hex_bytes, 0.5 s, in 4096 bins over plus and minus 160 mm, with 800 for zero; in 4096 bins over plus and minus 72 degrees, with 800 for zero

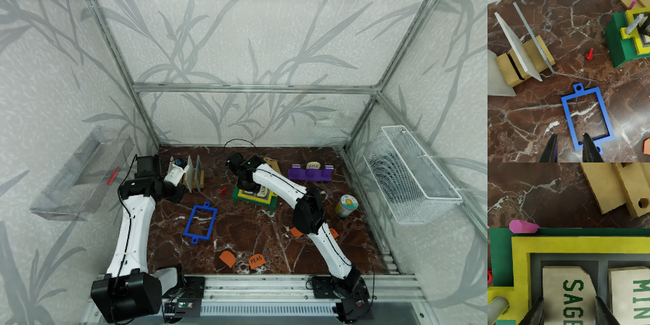R 37 786 503, 10 94 32, 96 0 -28, 43. L -232 654 405, 25 82 51, 90 0 -44, 22. Camera 886, 1 77 64, 100 -1 0

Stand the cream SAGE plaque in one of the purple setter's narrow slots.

7DD8877747C47D87E5FFF800800800800800800C35
